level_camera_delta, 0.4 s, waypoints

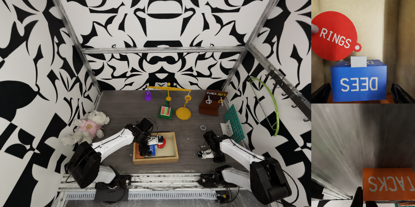R 404 872 254, 42 91 -2, 7 -1 100, 2. L -37 819 301, 35 94 -1, 6 -4 -100, 88. Camera 903, 0 78 62, 100 0 0

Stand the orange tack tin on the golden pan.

R500500500500500500498 L494434511505481496501
